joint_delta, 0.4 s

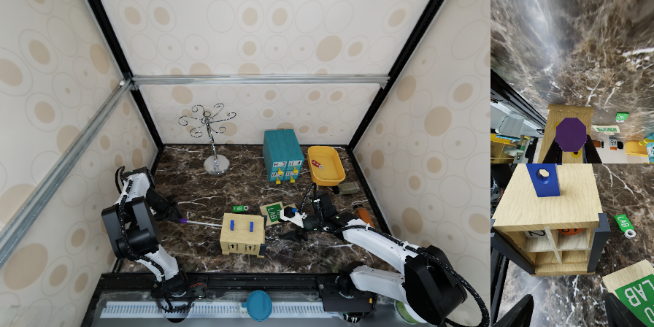R joints 27 67 30 -17 -46 -40, 181 -78 116, 4 83 -55, 99 -9 -7, 66. L joints 23 96 69 -84 22 -58, 218 334 117, -14 -48 -87, 99 -10 -10, 18. Camera -137 68 883, 65 0 -76, 0 -100 1

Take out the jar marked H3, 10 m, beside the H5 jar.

R505489496542496514501 L497502499496520499482
